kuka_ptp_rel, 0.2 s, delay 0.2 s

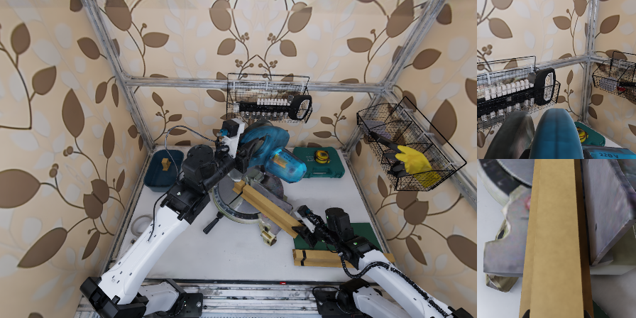R joints 19 53 26 -16 -21 -19, 239 -155 115, 52 57 -63, 74 -68 0, 30. L joints -34 75 86 -7 8 -1, 333 49 499, 73 -68 8, -68 -73 1, 30. Camera -92 96 909, 65 -2 -76, -1 -100 2

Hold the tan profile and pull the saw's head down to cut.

R: GRIP(9.2)
L: PTP_REL {A1 -0.55, A2 8.14, A3 15.03, A4 -10.40, A5 -0.58, A6 0.15}
L: GRIP(20.0)
